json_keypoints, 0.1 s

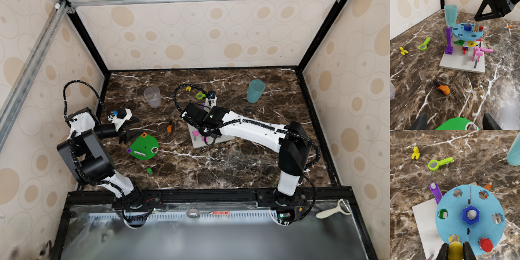R 311 -11 177, 69 -12 -71, -17 -99 0, 17. L 268 288 181, 35 -85 -38, -92 -38 0, 58. Camera -150 43 923, 47 1 -88, -2 -100 -2
{"right": {"points": [227.8, 3.1, 262.7, 314.1, 6.9, 177.3, 307.8, -29.6, 177.5]}, "left": {"points": [226.0, 390.3, 226.7, 232.0, 272.8, 181.0, 304.5, 302.8, 180.7]}}

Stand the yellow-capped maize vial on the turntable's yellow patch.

{"right": {"points": [227.0, 4.3, 257.6, 312.7, 0.6, 173.1, 309.3, -19.1, 172.9]}, "left": {"points": [226.1, 390.3, 226.6, 231.9, 272.7, 181.0, 304.6, 302.7, 180.6]}}
